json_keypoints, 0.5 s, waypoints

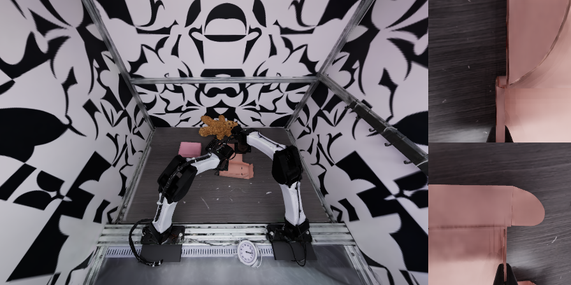R 454 -135 68, 25 -16 -95, -13 -98 13, 1. L 363 16 30, 34 -7 -94, -14 -99 3, 5. Camera -48 65 802, 62 -1 -78, -1 -100 0
{"right": {"points": [423.4, -114.9, 182.0, 455.1, -124.3, 66.1, 452.4, -144.9, 68.9]}, "left": {"points": [321.8, 24.9, 142.8, 361.4, 3.6, 30.8, 364.9, 28.8, 30.1]}}

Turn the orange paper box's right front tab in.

{"right": {"points": [419.1, -112.8, 181.9, 448.8, -112.4, 63.9, 444.4, -151.3, 69.3]}, "left": {"points": [324.0, 24.8, 137.1, 363.0, 4.5, 24.9, 365.7, 25.8, 24.1]}}
